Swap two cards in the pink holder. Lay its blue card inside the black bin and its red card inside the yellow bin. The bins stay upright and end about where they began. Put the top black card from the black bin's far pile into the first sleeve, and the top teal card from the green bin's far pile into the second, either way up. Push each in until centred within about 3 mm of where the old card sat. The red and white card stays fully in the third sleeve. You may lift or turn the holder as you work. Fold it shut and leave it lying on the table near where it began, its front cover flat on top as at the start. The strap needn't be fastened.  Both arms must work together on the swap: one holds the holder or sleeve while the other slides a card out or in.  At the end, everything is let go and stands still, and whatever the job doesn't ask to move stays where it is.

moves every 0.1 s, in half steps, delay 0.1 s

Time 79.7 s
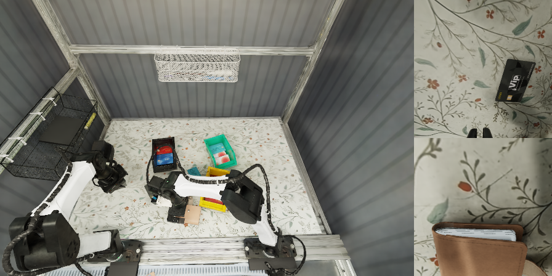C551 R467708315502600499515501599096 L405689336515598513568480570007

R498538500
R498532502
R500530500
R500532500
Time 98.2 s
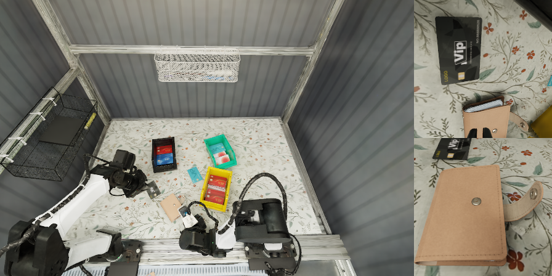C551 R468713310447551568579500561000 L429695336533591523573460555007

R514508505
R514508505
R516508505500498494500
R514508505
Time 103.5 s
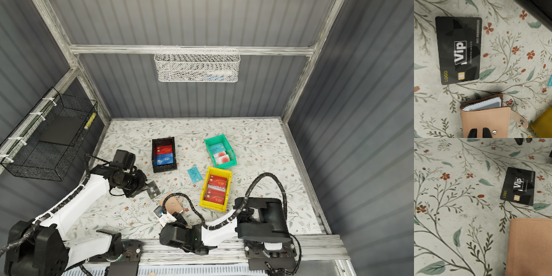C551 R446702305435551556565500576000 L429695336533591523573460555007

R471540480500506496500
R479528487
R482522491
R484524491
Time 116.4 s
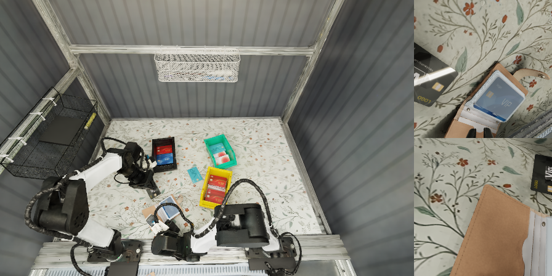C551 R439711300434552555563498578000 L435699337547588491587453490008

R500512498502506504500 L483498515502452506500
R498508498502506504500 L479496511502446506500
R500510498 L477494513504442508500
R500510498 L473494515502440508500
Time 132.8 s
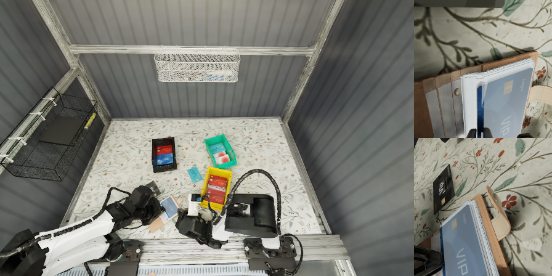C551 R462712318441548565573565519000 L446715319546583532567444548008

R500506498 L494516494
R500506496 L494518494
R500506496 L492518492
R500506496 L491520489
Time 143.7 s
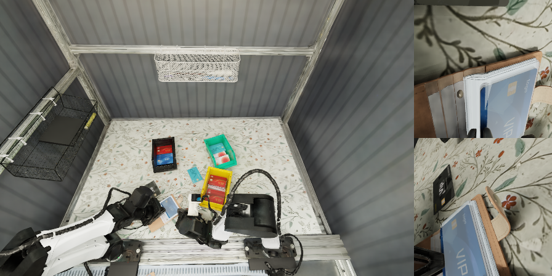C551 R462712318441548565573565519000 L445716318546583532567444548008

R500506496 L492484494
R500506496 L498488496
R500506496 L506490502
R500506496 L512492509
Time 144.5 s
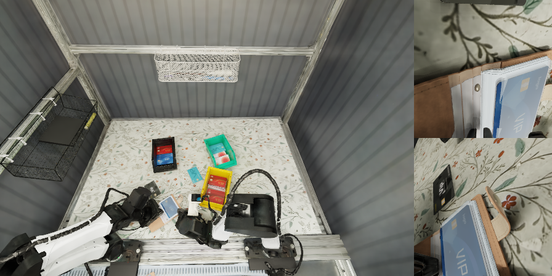C551 R462712318441548565573565519000 L443716317544585530568447550008

R500506496 L511486511506500494500
R500506496 L509486511504500496500
R500506496 L508488508
R500506496 L508488508
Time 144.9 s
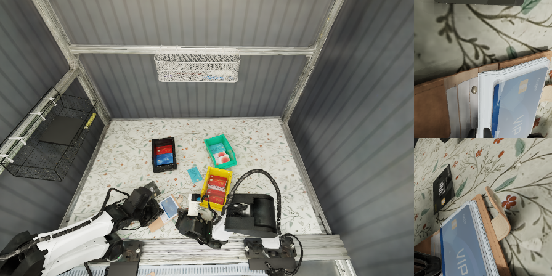C551 R462712318441548565573565519000 L444716317545584530568446549008

R500506496 L508488508
R500506496 L508488508
R500506496 L508488506
R500506496 L506490506
R500506496 L504494504
R500506496 L502496502
R500506496
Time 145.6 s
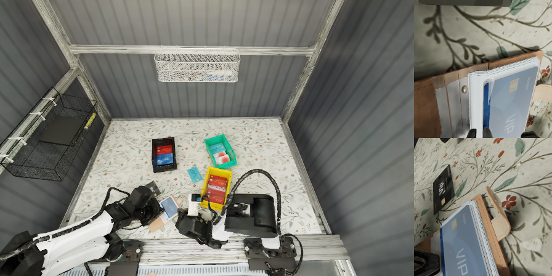C551 R462712318441548565573565519000 L445715318546583531568445549008

R500506496
R500506496
R500506496
R500506496
R500506496 L500502500
R500506496 L502504500
R500506496 L502506502
R500506496 L502508502
R500506496 L502510502
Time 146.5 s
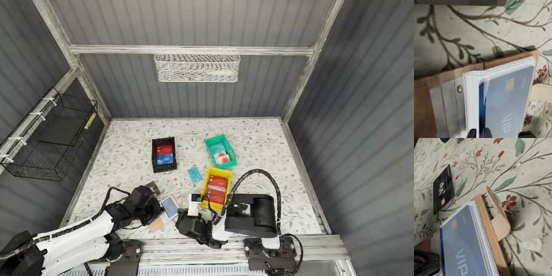C551 R462712318441548565573565519000 L445715318546583531568444548008

R500506496 L502510502
R500506496 L500510500
R500506496 L498508500
R500506496 L496508498
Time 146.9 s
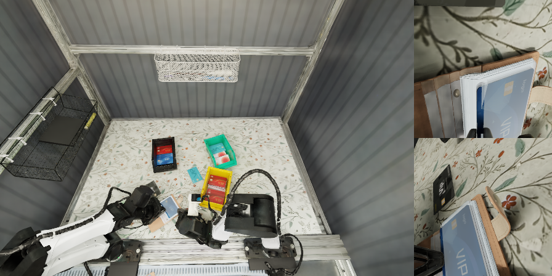C551 R462712318441548565573565519000 L446716319546583531567444548008

R500506496 L496510498
R500506496 L496510496
R500506496 L494510496
R500506496 L494508496
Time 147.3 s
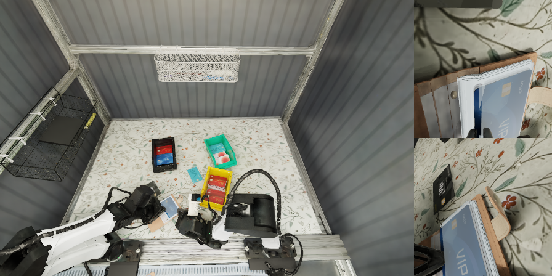C551 R462712318441548565573565519000 L446716319546583532567444548008

R500506496 L494508496
R500506496 L496506496
R500506496 L498504496
R500506496 L498502498
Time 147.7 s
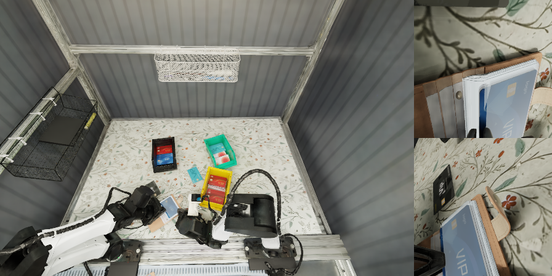C551 R462712318441548565573565519000 L446716319546583531568444549008

R500506496
R500506496
R500506496
R500506496 L498502498
R500506496 L498502498
R500506496 L496502498
R500506496 L494504496
R500506496 L496506496
R500506496 L498506496
R500506496 L498508496
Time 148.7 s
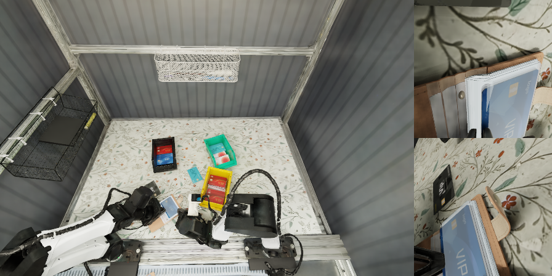C551 R462712318441548565573565519000 L446716318546583532567444548008

R500506496 L498510498
R500506496 L498510496
R500506496 L498506498
R500506496 L500504498
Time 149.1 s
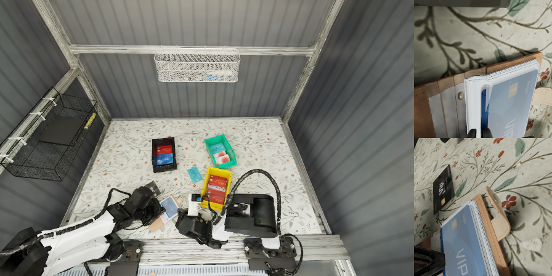C551 R462712318441548565573565519000 L446717318547582532567443548008

R500506496 L498504498
R500506496 L500506498
R500506496 L500504498
R500506496 L500504498
R500506496 L498504496
R500506496 L498504498
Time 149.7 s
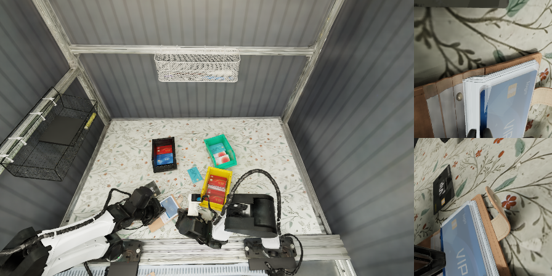C551 R462712318441548565573565519000 L446717319547582532567443548008

R500506496 L492508492498502504500
R500506496 L487512487496502508500
R500506496 L481516483493502510500
R500506496 L473520478489502513500
R500506496 L469524476487500515500
R500506496 L464530472485500519500
R500506496 L458532468483500521500
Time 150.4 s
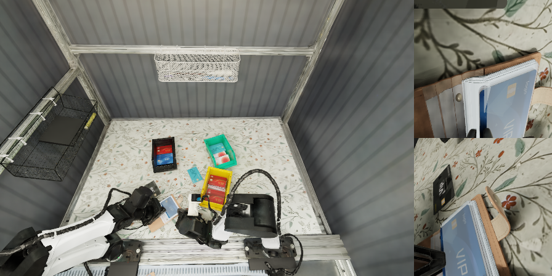C551 R462712318441548565573565519000 L446717319547582532568443547008

R500506496 L454534463481498523500
R500506496 L450536461481498525500
R500506496 L448540457478498527500
R500506496 L448540457478498527500
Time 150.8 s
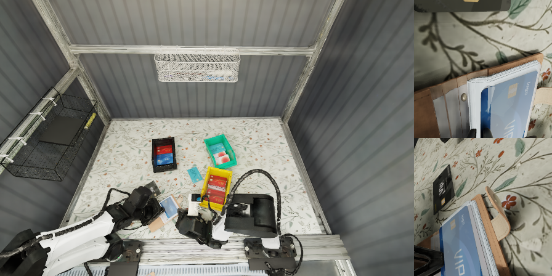C551 R462712318441548565573565519000 L445717318546583532568444546008

R500506496 L448538457478498527500
R500506496 L448536457478498527500
R500506496 L448536457478498527500
R500506496 L448534457479498525500
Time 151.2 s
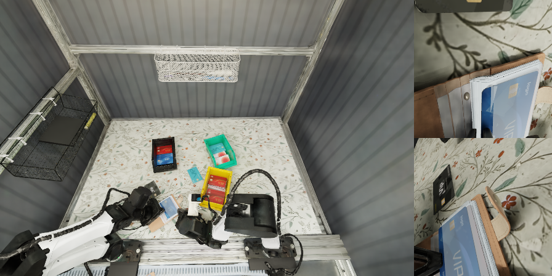C551 R462712318441548565573565519000 L444717318546583532569444546008

R500506496 L450532459479498525500
R500506496 L452532459479498525500
R500506496 L454530459479498523500
R500506496 L456528461479498523500
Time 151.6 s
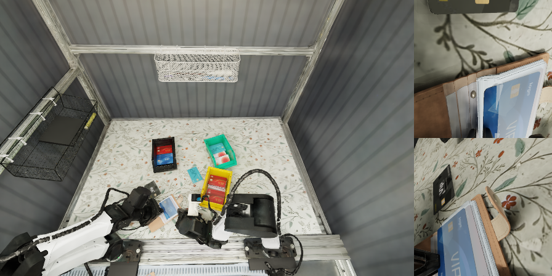C551 R462712318441548565573565519000 L443717318544584531570446547008

R500506496 L456528461481498521500
R500506496 L458522462481498521500
R500506496 L460516462481498521500
R500506496 L464506466483502521540
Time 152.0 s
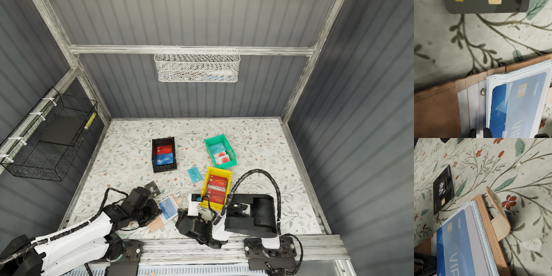C551 R462712318441548565573565519000 L442717317542585530571448548008

R500506496 L468498470485504519540
R500506496 L466498468488518527540
R500506496 L464500464490530535540
R500506496 L466496466492542542540
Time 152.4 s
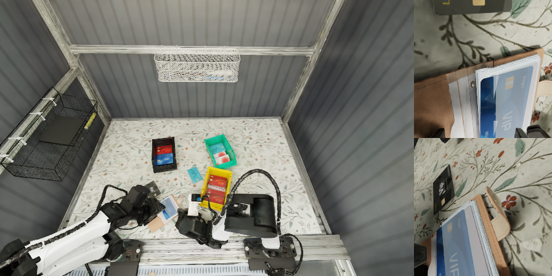C551 R462712318441548565573565519000 L442713317542586530574449544064

R500506496 L464498466493546546521
R500506496 L466500468494550544506
R500506496 L471496474498552538500
R500506496 L481490483500554530500
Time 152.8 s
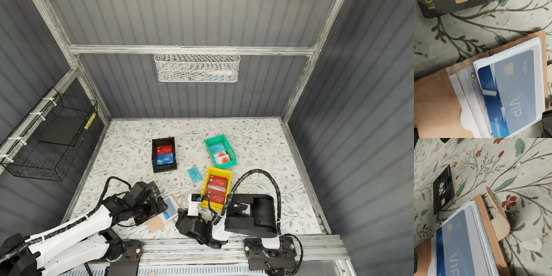C551 R462712318441548565573565519000 L440712315533592521588462527094

R500506496 L490484491503558524500
R500506496 L496480496505558522500
R500506496 L502474502507560518500
R500506496 L506472504507560516500
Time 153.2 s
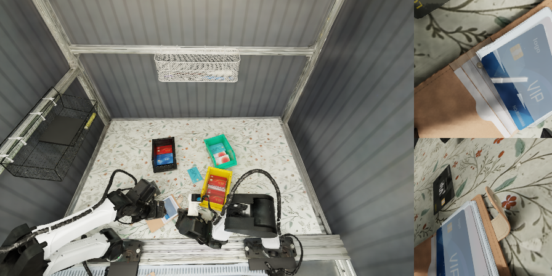C551 R462712318441548565573565519000 L438712313525596513597475503094

R500506496 L506474506507560516500
R500506496 L506474504505560516500
R500506496 L506474504505560516500
R500506496 L508474504505560514500
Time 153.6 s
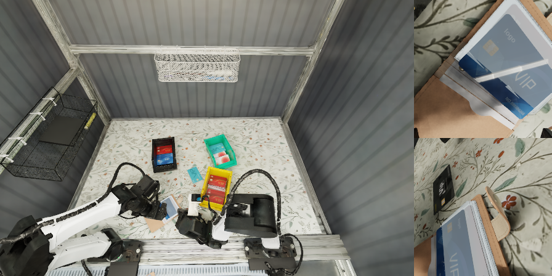C551 R462712318441548565573565519000 L439710314520598508595482476094

R500506496 L506474504505560514500
R500506496 L506474504505560516500
R500506496 L506474504505558516500
R500506496 L506474504505558516500
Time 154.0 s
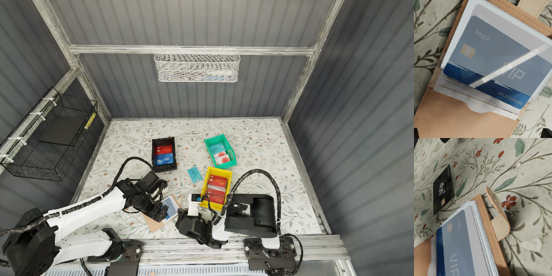C551 R462712318441548565573565519000 L440708315515599505586489450094

R500506496 L504474504505558516500
R500506496 L504474502505558516500
R500506496 L504474502505558516500
R500506496 L502478502503542512500
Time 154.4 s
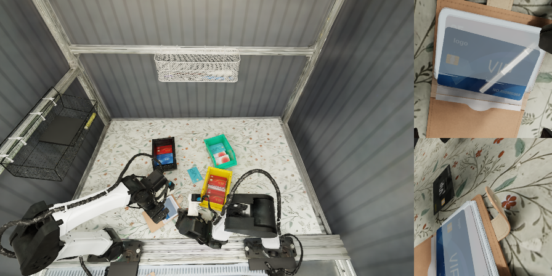C551 R462712318441548565573565519000 L441706315509599504569496428094

R500506496 L500482502502526508500
R500506496 L498486500500514504500
R500506496 L500486500500508502500
R500506496 L502486500
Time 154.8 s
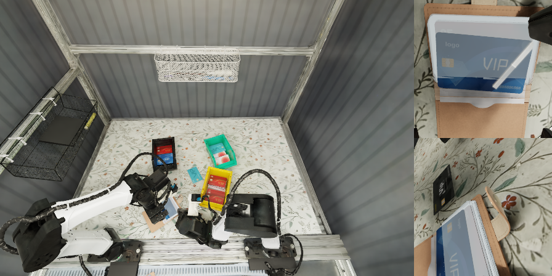C551 R462712318441548565573565519000 L441705316506600504559499419094

R500506496 L502486500
R500506496 L502488500
R500506496 L502492500
R500506496 L500496498
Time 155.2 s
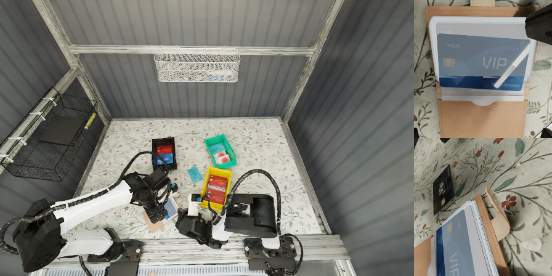C551 R462712318441548565573565519000 L441704316506600504558500418094

R500506496
R500506496
R500506496
R500506496
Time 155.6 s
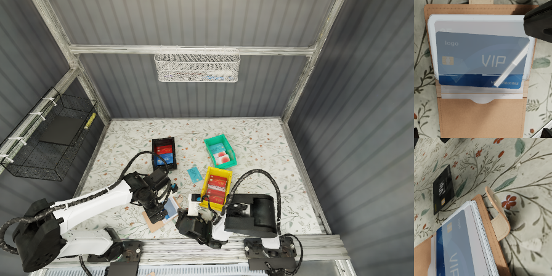C551 R462712318441548565573565519000 L441704315506600503558499418094

R500508496 L502520502498500502500
R500510496 L504536502498500504500
R500510496 L504546502496500506500
R500512496 L502550500496500506500
R500514496 L498546500
R500514496 L498540500
